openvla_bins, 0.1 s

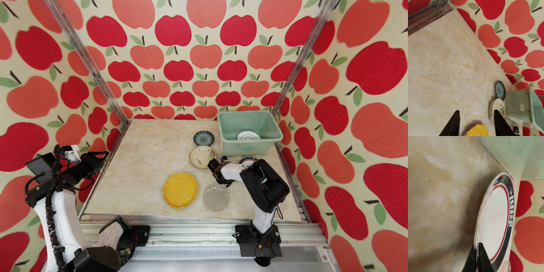R 210 218 816, 69 5 73, 60 -61 -52, 5. L -440 91 607, 14 -35 93, 60 -72 -36, 40. Camera 793, 0 -63 -77

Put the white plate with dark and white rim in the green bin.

128 128 128 128 128 128 0 128 128 128 128 128 128 110
